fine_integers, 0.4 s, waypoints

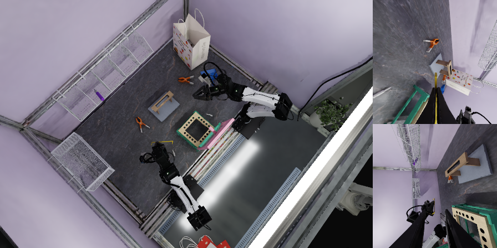R 287 -124 248, 60 76 -26, -12 -24 -96, 34. L 272 209 178, 73 -34 -60, 53 -29 80, 2. Camera -11 290 1498, 18 -20 -96, -74 -67 0
28705,-12387,24779,-17794,5572,-5040,3432,27235,20863,17781,19541,11960,6363,231

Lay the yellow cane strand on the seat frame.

27643,-5815,29779,-15677,2150,-2123,3052,32350,10673,26781,16714,7066,4889,0
